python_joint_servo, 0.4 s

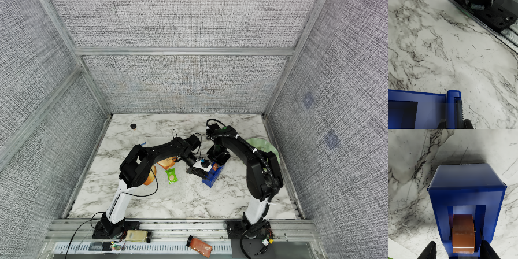R joints 23 103 81 -69 -5 61, 294 -168 92, -5 6 -100, -62 -78 -2, 39. L joints -44 131 98 -50 57 79, 231 -110 68, -53 -66 -54, -79 61 4, 16. Camera -125 -50 885, 64 0 -77, 0 -100 0
right.servo_j([0.405, 1.797, 1.407, -1.197, -0.083, 1.058])
right.gripper.move(0.039)
left.servo_j([-0.760, 2.290, 1.716, -0.868, 0.993, 1.381])
left.gripper.move(0.016)

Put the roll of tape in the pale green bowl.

right.servo_j([0.405, 1.810, 1.389, -1.194, -0.083, 1.058])
right.gripper.move(0.027)
left.gripper.move(0.010)
